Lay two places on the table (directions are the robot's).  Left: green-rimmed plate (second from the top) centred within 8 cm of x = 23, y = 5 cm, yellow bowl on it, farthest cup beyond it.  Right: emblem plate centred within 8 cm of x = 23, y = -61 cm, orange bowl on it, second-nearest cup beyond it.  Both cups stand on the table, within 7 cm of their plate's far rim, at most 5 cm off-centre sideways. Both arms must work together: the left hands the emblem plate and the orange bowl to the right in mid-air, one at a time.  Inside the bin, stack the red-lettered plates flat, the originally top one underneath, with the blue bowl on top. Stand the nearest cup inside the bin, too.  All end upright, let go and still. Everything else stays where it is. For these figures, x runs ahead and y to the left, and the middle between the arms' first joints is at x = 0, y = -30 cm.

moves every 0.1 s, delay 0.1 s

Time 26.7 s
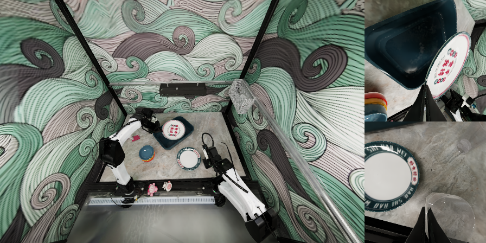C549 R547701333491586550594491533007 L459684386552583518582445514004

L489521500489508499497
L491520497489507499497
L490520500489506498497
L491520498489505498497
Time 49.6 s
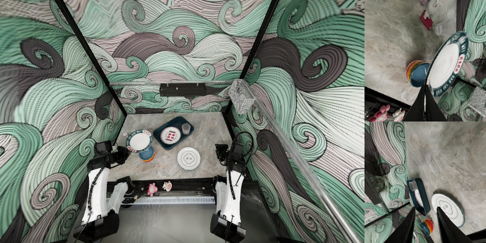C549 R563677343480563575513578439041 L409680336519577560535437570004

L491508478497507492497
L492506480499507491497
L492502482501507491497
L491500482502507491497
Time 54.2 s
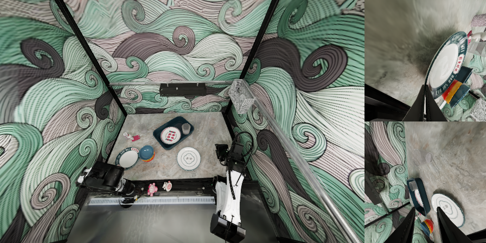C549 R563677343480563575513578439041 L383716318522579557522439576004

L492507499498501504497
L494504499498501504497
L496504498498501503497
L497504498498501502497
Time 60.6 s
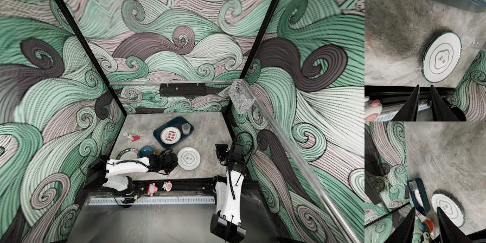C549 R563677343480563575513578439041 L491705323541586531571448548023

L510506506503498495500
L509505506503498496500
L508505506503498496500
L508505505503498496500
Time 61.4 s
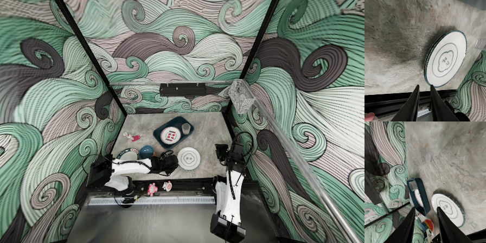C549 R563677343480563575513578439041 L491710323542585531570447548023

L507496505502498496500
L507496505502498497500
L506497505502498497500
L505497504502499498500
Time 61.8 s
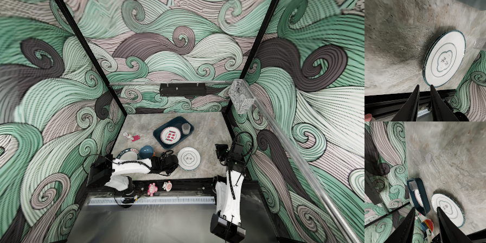C549 R563677343480563575513578439041 L492710324543584532569446548023

L504497503
L503498502
L502499501
hold
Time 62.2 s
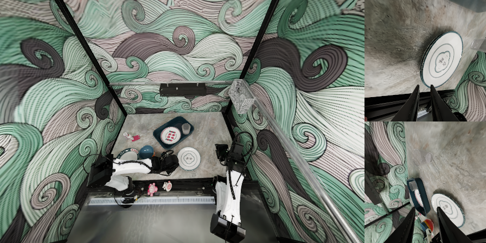C549 R563677343480563575513578439041 L493710324544583534568445547023

L501498500
L501498500
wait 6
L503506502
L505511503
L506514504
L505514504
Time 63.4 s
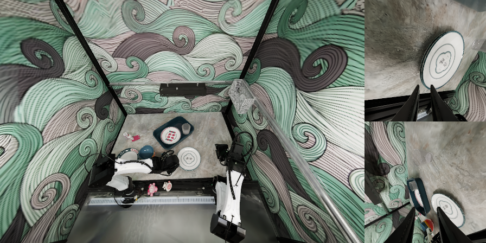C549 R563677343480563575513578439041 L494712325543584533569445548023

L504512503
L504512502
L502513502
L500512501
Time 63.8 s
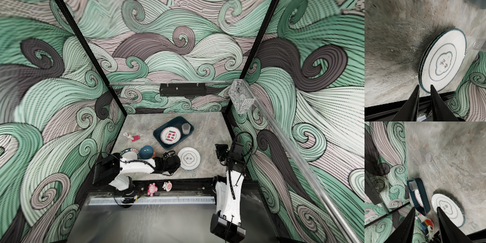C549 R563677343480563575513578439041 L496714326545583534568444547023

L499512501
L499512502
L498512501
L497511501
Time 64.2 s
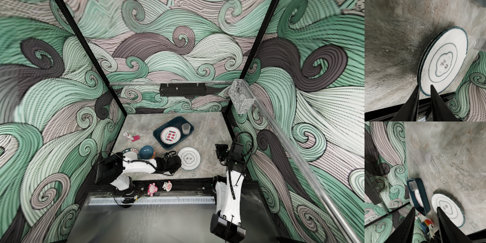C549 R563677343480563575513578439041 L497716326545583534568444547023

L496508501
L495507500
L495507500
L494508500
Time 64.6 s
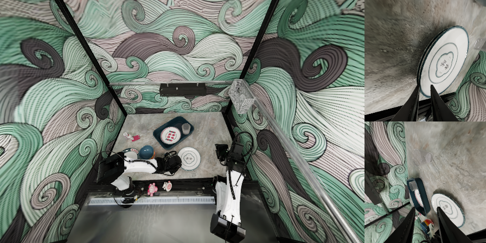C549 R563677343480563575513578439041 L498716326545582534568443547023

L494507500
L495506499
L498503499
L500501499499500500484
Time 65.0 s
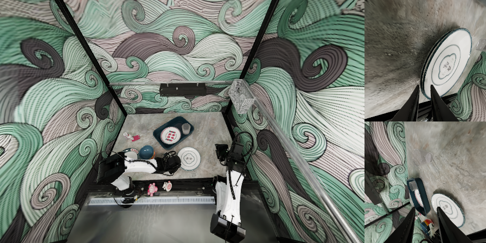C549 R563677343480563575513578439041 L496718326544583534569444547023

L500501499500500500484
L500501499500500500492
hold
hold
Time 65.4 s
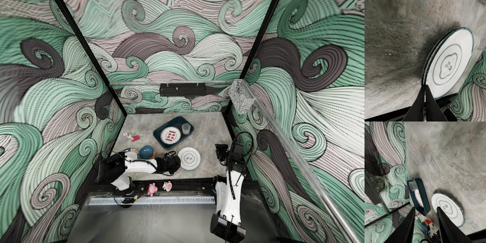C549 R563677343480563575513578439041 L496718326544583533569445547004

hold
L500500500500499500496
hold
hold
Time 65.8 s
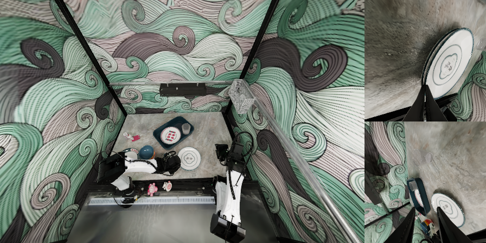C549 R563677343480563575513578439041 L496718326545583533569444547004

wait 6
L497500499
L496499498
L495499498
L495499499
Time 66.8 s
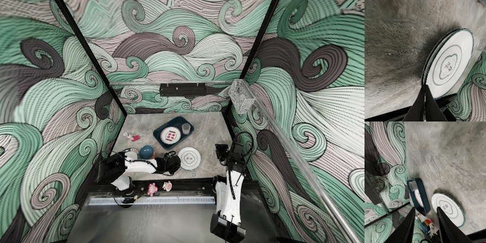C549 R563677343480563575513578439041 L496718326545583534568444548004

L495499499
L495499499
L495499499500500501514
L495499499500500501508
L496499499500500501505
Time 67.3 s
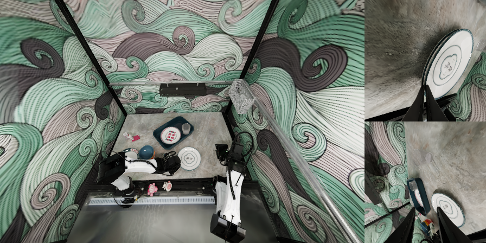C549 R563677343480563575513578439041 L495719326544584533568445548014

L499496500
L499497500
L500498500
L501498500
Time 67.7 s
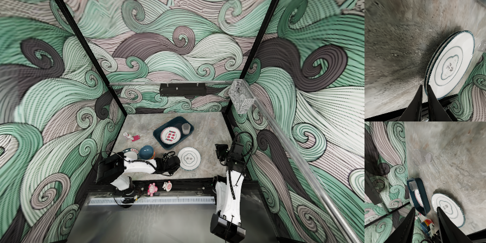C549 R563677343480563575513578439041 L495718326543584534568445548011

L503500501
L503502501
L504501501
L503501501
L503501501
L503502501
L504502501501501499495
L503501501501501499495
L503502501
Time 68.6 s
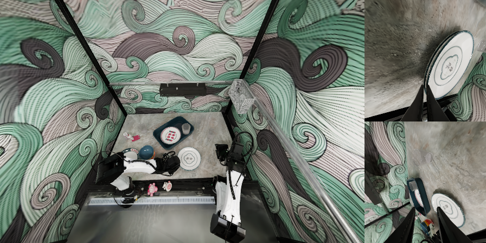C549 R563677343480563575513578439041 L495718326544583534568444548003

L501503500
L501503500
L500503500
L499502500500500501496
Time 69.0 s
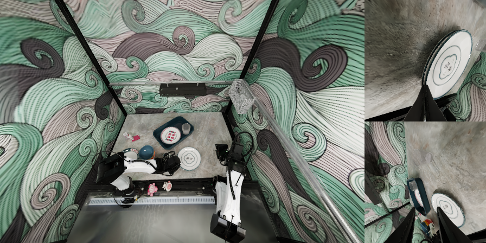C549 R563677343480563575513578439041 L496718326545582534568443547003

L498502500
L498502499
L498502499
L498502499
L498502499
L498502499
L498502499
L498502499
L498502499
L498501500
L498501500
L498501499
L498501499
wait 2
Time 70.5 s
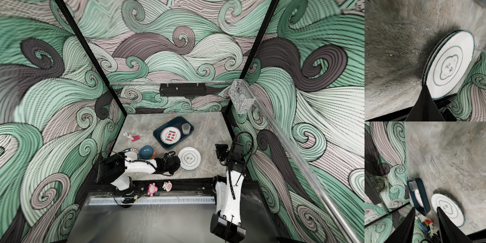C549 R563677343480563575513578439041 L495718326544583534568444547000

hold
L502499501
L504496502
L505495502
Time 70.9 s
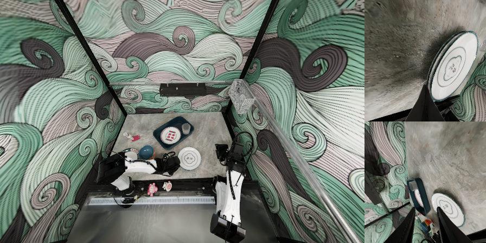C549 R563677343480563575513578439041 L494720326542584533569446548000

L505495502
L505495502
L503491500
L500487498
L500484497500500497526
L499481496500500498526
L499485497500500498518
L499490498
